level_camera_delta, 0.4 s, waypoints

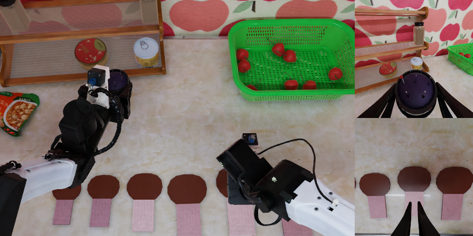R 155 759 228, 1 95 32, 100 -1 1, 13. L -158 684 465, 24 17 95, 97 -1 -25, 73. Camera 848, 0 88 48, 100 0 0

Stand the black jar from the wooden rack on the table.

R500500500500500500499 L622561461501534500485
